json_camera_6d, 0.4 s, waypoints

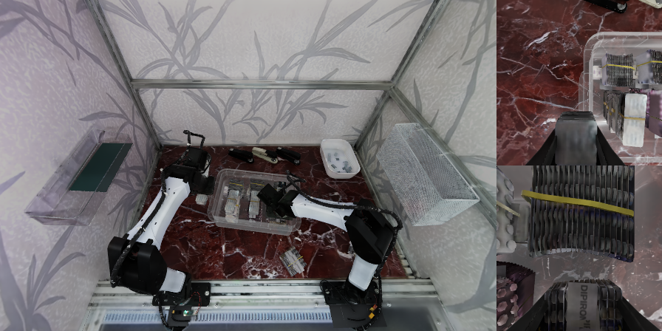R 131 197 914, 6 23 97, 99 11 -9, 63. L -169 86 827, 5 24 97, 99 10 -7, 37. Camera 883, 1 -63 -77
{"right": {"position": [0.131, 0.197, 0.914], "rotation": [0.124, -0.967, 0.225, 0.990, 0.106, -0.091], "gripper": 0.063}, "left": {"position": [-0.169, 0.086, 0.827], "rotation": [0.118, -0.966, 0.229, 0.992, 0.104, -0.072], "gripper": 0.037}}

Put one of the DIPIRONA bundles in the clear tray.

{"right": {"position": [0.128, 0.212, 0.933], "rotation": [0.130, -0.967, 0.220, 0.990, 0.115, -0.078], "gripper": 0.022}, "left": {"position": [-0.168, 0.086, 0.828], "rotation": [0.118, -0.967, 0.228, 0.992, 0.104, -0.072], "gripper": 0.023}}
